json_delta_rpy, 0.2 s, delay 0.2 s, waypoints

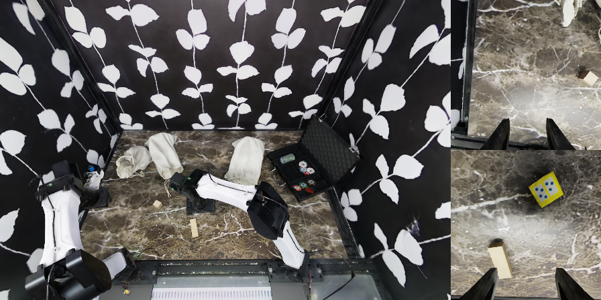R 209 44 81, 5 -3 -100, 8 -100 3, 60. L 212 406 173, 32 4 -95, 14 -99 0, 40. Camera -120 -39 877, 63 -1 -77, -1 -100 1

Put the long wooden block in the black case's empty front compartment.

{"right": {"position": {"x": -26.7, "y": 26.4, "z": -5.6}, "rotation": {"roll": 0.7, "pitch": 2.7, "yaw": 6.4}}, "left": {"position": {"x": 0.2, "y": -0.2, "z": 0.0}, "rotation": {"roll": -0.1, "pitch": -0.2, "yaw": 0.2}, "grip": 0.46}}
